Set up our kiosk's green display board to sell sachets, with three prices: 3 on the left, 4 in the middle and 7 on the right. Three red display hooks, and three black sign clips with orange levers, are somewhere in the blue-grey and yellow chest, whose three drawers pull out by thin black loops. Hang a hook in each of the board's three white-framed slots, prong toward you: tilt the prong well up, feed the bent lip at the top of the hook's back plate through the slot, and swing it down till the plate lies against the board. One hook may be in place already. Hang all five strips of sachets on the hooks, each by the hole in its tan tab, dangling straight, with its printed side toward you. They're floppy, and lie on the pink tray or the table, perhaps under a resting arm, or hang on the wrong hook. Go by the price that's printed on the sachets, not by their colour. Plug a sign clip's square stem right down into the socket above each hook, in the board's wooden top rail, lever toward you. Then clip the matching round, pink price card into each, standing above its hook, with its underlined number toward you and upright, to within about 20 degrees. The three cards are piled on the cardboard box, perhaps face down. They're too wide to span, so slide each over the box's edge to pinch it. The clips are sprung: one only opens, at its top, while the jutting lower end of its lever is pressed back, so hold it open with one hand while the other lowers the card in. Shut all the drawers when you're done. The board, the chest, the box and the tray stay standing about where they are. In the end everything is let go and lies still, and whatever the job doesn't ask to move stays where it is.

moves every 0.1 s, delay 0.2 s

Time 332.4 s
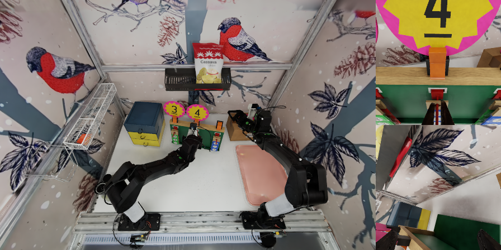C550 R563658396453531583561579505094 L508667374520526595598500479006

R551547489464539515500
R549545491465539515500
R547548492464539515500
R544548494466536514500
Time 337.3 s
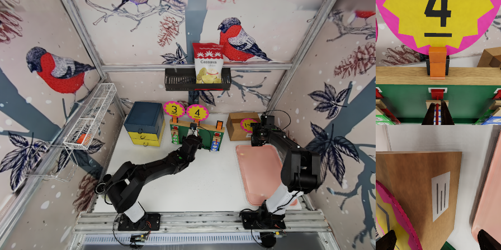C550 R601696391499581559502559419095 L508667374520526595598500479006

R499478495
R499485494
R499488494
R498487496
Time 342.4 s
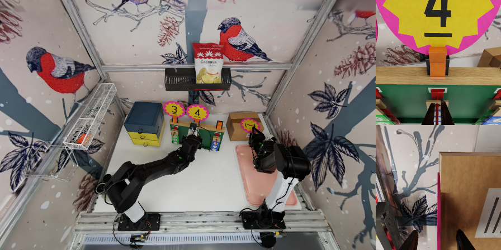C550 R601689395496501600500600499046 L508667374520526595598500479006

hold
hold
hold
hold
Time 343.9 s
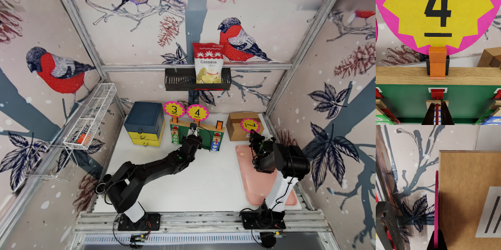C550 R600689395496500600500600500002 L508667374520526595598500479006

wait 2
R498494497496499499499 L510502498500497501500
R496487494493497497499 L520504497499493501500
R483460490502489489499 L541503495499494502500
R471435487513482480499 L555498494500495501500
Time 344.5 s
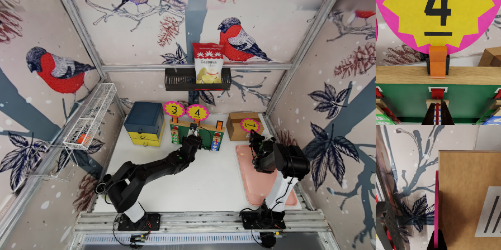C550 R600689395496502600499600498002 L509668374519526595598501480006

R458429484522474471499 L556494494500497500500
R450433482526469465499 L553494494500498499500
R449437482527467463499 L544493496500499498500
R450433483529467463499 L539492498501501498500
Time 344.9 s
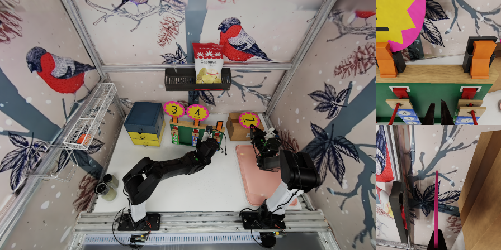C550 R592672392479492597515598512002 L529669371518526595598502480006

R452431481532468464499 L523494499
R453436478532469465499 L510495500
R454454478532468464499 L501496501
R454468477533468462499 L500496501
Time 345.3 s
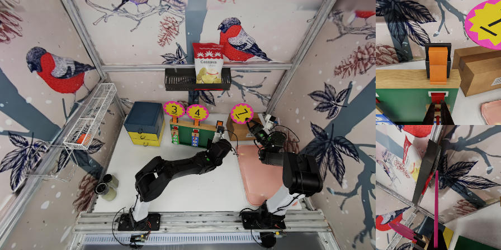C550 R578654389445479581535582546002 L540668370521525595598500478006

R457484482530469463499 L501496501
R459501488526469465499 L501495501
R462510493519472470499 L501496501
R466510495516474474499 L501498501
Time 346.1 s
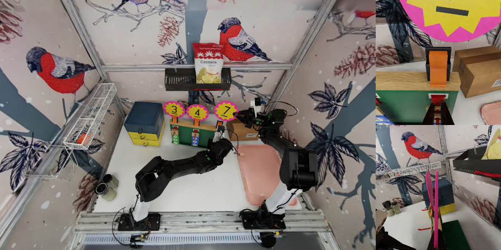C550 R556639383404494528527515595002 L541667370520525595598500480006

R491498497502494493499
R494501496499496496499
R497504494496498498499
R498501494497498499499
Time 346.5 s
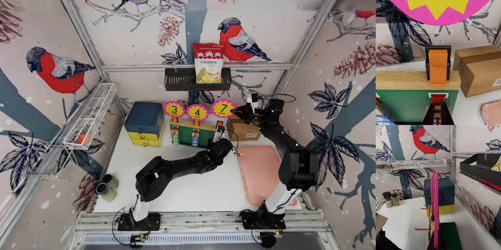C550 R553636384403499523522506597002 L541667370520525595598500480006

R498498494
R498495494
R498494495
R498492495
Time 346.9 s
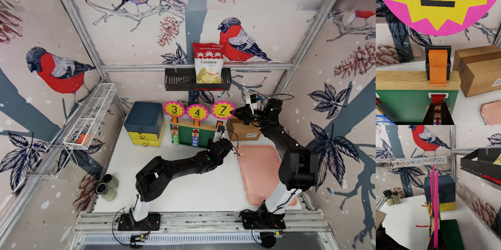C550 R553638384402500522522509597002 L541667370520525595598500480006

R499492496
R499492497
R500494498
R500497499
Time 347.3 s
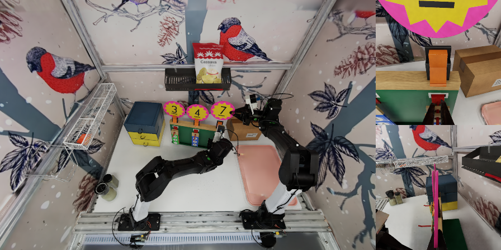C550 R552638383402501521521510597002 L541667370520525595598500480006

hold
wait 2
R501503501 L501499508
R502505501 L502499514
R503506501 L502500518
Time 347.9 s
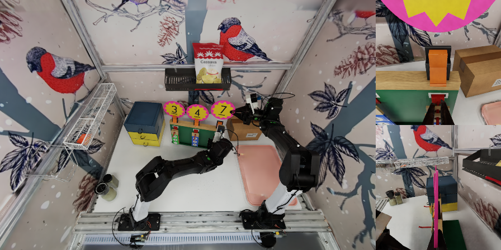C550 R552636383402501521521509597002 L541667370520525595598500480006

R503506501 L500501515
R503506501 L498502515
R503507501 L499501513
R503507502 L501501512
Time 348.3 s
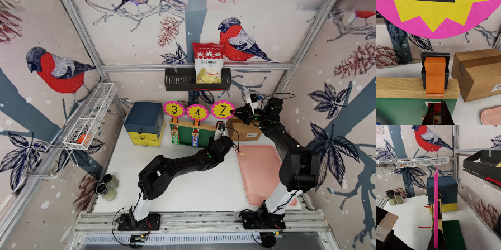C550 R552636383402500520520508598002 L542667374520524595598499480006

R503507502 L500502511
R502506502 L500503511
R501505501 L500504511
R501504502 L499504511
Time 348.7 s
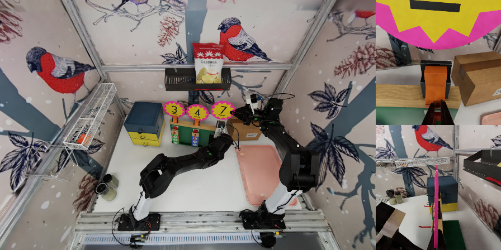C550 R552637382402500520520507598002 L543666377520524595598498480006

R501503502 L498506510
R501502502 L497505508
R501502501 L496504507
R500502501 L496504507
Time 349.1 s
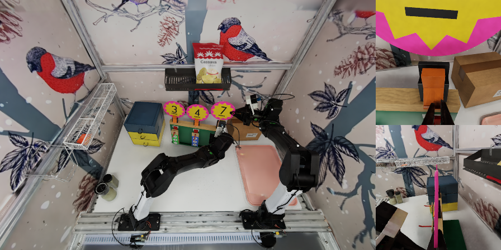C550 R553637382402500520520508598002 L544666378520524595598498480006

L496504507
R500502501 L496503506
L497503505
L497502503
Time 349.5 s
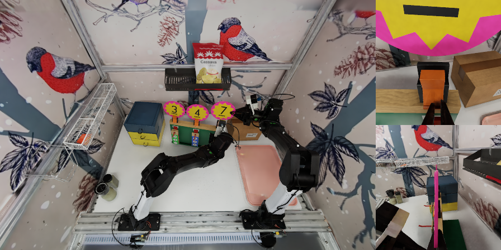C550 R553637382402500521520508598002 L544667378521525595598499479006

L497502503
L496501502
L497501502
L497501501
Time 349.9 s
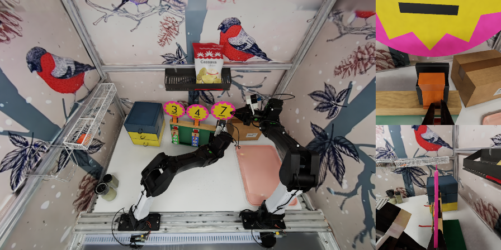C550 R553637382402500521520508598002 L544667379522525594597500478006

L497501501
L497501501
L497501501
L497501501
L497501501
L498501501
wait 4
R500503500
R500506500
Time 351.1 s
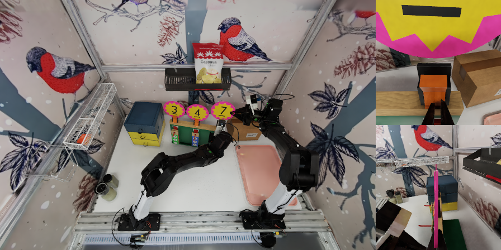C550 R553638383402500521520508598002 L543667379521525594598500478006

R500509500500501500499
R500507500
R500503500
hold
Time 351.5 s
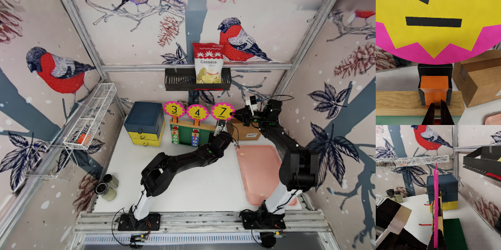C550 R553640382402501520520509597002 L543667379521525595598500479006

R500498501
hold
hold
R500501501
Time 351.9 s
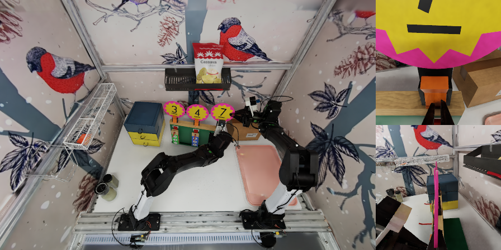C550 R553640382402501520520509597002 L543667379521525595598500479006

R500504501
R500507501
R500509501
R500510502
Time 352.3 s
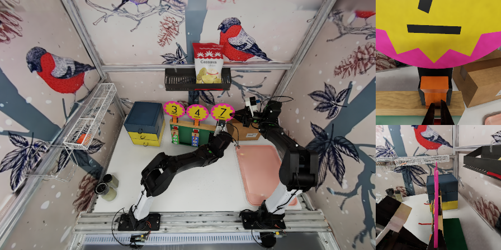C550 R553641382402500520520508598002 L543667379521525595598500479006

R500510502
R500507502
R500507501
R500508501
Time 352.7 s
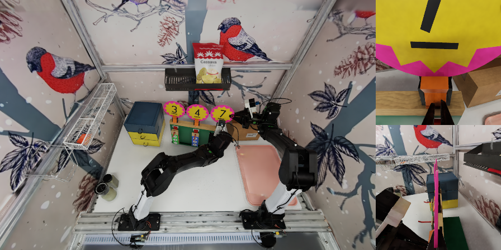C550 R553643382402501520520509598002 L543667379521525595598500479006

R500508501
R500506502
R500503502
hold
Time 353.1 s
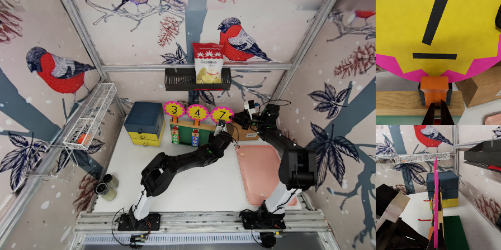C550 R553646382402500520520508598002 L543667379521525595598500479006

hold
R500502501
hold
hold
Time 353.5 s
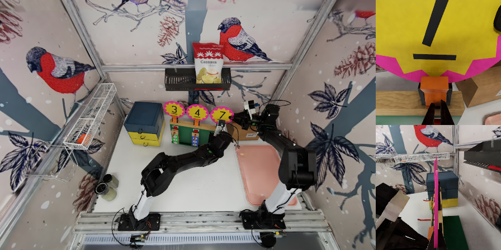C550 R553646382402500520520508598002 L543667379521525595598500479006

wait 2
L497499489500498499500
L494498479501497498500
L492498468
L493494459500501498500
R500501500500500500540 L484484458499504497505
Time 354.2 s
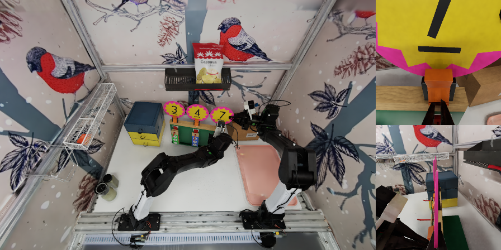C550 R553646382402500521521508597002 L541670378518526595598501481006

R500501500499499500540 L476473459499506494505
R500500500500499500529 L460468459498507494511
L450471460497508495508
R500486498 L443480460495509498512
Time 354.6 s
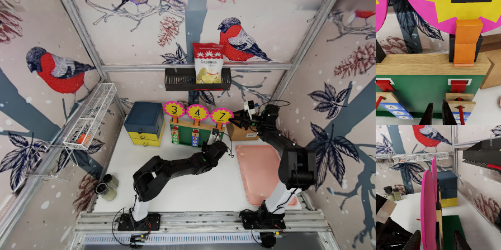C550 R553647383402500521521509597041 L531674369514530594598506484012

R500474498 L440487462494509499508
R510468496501502500500 L442492461492510501512
R520465493502504500500 L443496459491511502508
R532486488496515496500 L445498458490513503511
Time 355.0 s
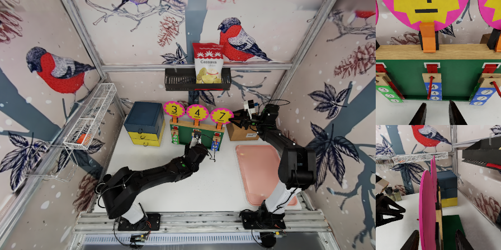C550 R553645383402501521521510597044 L507670360515534593598504483026

R539503485492524492500 L446502457490514504507
R539520469489535486505 L449503456489516503512
R538535459486543481505 L453505455489519503508
R539542448483548479506 L458502457491520501511
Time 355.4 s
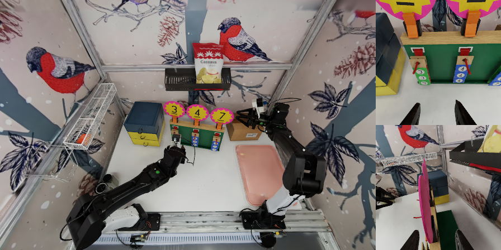C550 R563643381407505537538515591045 L484668351516540590598504481040

R542539444484549479500 L463500458493521499507
R544538441484550479506 L472498464495519498509
R546540439484550480500 L479495469498518498505
R542535443487545482505 L477491479501509498506
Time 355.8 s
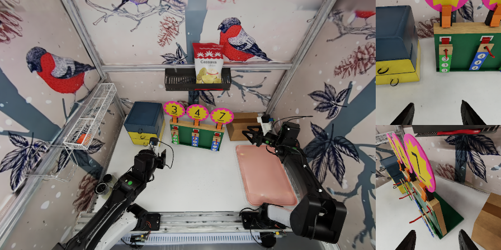C550 R573654364435529571576517563052 L461664343518544588598502479053

R537529446490541484500 L469486488504500498500
R517514459497525490500 L486485492504502499500
R500501469503511494500 L505484493505507499500
R498496483504505497500 L521484494505512499500
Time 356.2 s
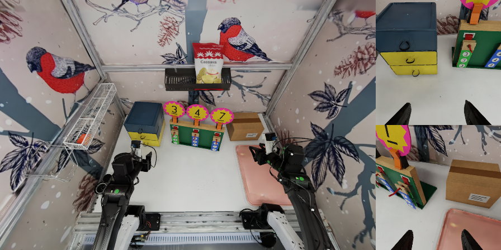C550 R582661345474543586596505527058 L443664339510545589599500488059

R501497493502503499500 L520483494506511499500
R504497498501504500500 L518482495506510499500
R503496499 L518483495506510499500
R501495500 L514485496505508500500
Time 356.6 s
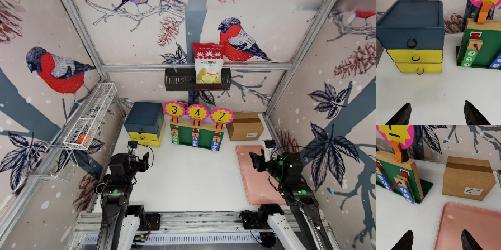C550 R581662339480543588597500522058 L442664339511545589599500488059

R500494500 L509489497504505500500
R499494500503500500500 L504496499
R499494499503499500500
R499494500
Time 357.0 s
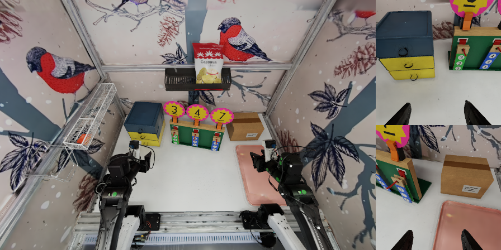C550 R582662339482544588598501520058 L446660338518541590598500481059

R500496500
R500497501
R500497501
R499498501
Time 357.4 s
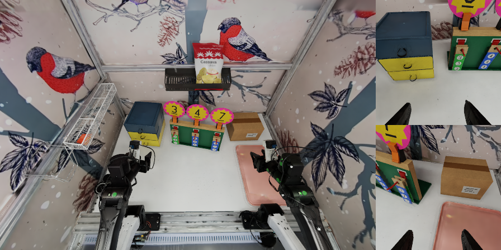C550 R582661339482542589598500520058 L446660338518540590598500480059

R499498500
hold
hold
hold
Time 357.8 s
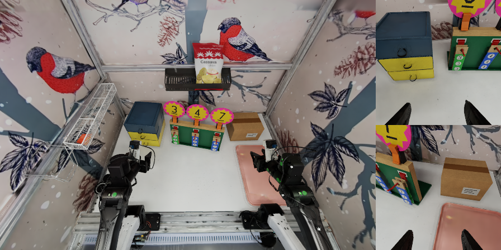C550 R581661339481542589598500520058 L446660338518540590598500480059

hold
hold
hold
hold
